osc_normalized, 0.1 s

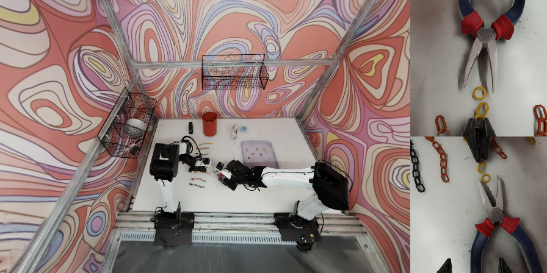R 195 38 64, 31 50 -81, 84 -54 -1, 41. L 275 153 17, -18 -68 -71, -97 26 0, 8. Camera -154 115 880, 63 3 -78, 0 -100 -4

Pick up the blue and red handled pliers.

[0.007, -0.011, -0.024, 0.000, 0.004, -0.001, 0.09, 0.000, 0.000, 0.000, 0.000, 0.000, 0.000, 0.87]
